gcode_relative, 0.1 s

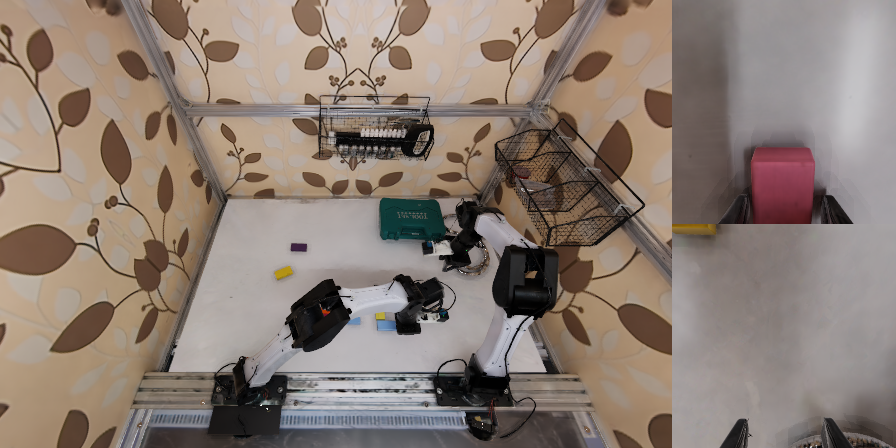R 369 -299 72, 0 20 -98, 100 -1 0, 40. L 177 -152 17, 0 -19 -98, -100 1 0, 41. Camera -127 59 889, 63 1 -77, 1 -100 -1

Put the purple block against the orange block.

T1 G91 G1 X0.0 Y0.0 Z0.0 A0.0 B0.0 C0.0 S39.7
T2 G91 G1 X0.8 Y0.5 Z12.1 A0.0 B0.0 C0.0 S40.5
